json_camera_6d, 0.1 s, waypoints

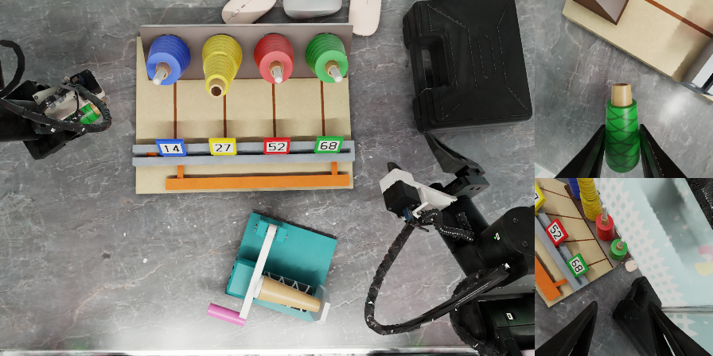R 208 -33 563, -36 -81 47, 52 -59 -62, 64. L -330 -98 664, 18 -15 97, 51 86 4, 41. Camera 719, 3 -10 -99
{"right": {"position": [0.208, -0.033, 0.563], "rotation": [-0.777, -0.019, -0.629, 0.517, -0.589, -0.621], "gripper": 0.064}, "left": {"position": [-0.330, -0.098, 0.664], "rotation": [0.840, -0.490, -0.231, 0.511, 0.859, 0.038], "gripper": 0.041}}

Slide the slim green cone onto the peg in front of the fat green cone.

{"right": {"position": [0.149, -0.006, 0.528], "rotation": [-0.571, -0.300, -0.764, 0.682, -0.692, -0.237], "gripper": 0.063}, "left": {"position": [-0.276, -0.086, 0.574], "rotation": [0.830, -0.253, -0.497, 0.438, 0.847, 0.301], "gripper": 0.000}}
